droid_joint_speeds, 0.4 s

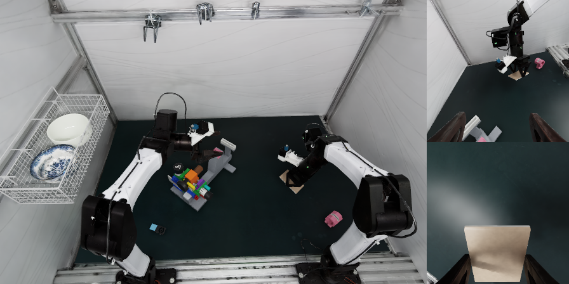R joints 2 96 73 -61 -15 -36, 314 -249 97, 6 25 -97, 64 -75 -16, 59. L joints -16 91 77 -18 64 45, 349 53 298, 12 -96 -24, -97 -6 -25, 75. Camera -129 82 875, 64 -2 -77, -4 -100 -1

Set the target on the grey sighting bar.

[0.00, -0.05, 0.05, -0.02, -0.25, 0.44, 0.47, -0.38, -0.44, -0.51, 0.47, -0.41, 0.04, 0.02]
